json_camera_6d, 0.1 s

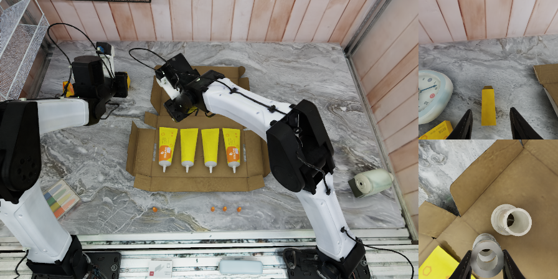R -97 -94 775, -36 7 93, 74 -59 32, 34. L -283 -197 786, 4 -54 84, 100 7 0, 43. Camera 702, 3 -45 -89
{"right": {"position": [-0.097, -0.094, 0.775], "rotation": [-0.572, -0.804, -0.162, 0.739, -0.591, 0.323], "gripper": 0.034}, "left": {"position": [-0.283, -0.197, 0.786], "rotation": [0.058, -0.841, -0.538, 0.998, 0.070, -0.001], "gripper": 0.043}}

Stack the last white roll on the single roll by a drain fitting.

{"right": {"position": [-0.099, -0.087, 0.783], "rotation": [-0.570, -0.806, -0.159, 0.744, -0.589, 0.317], "gripper": 0.029}, "left": {"position": [-0.284, -0.199, 0.785], "rotation": [0.053, -0.840, -0.541, 0.998, 0.062, 0.003], "gripper": 0.044}}
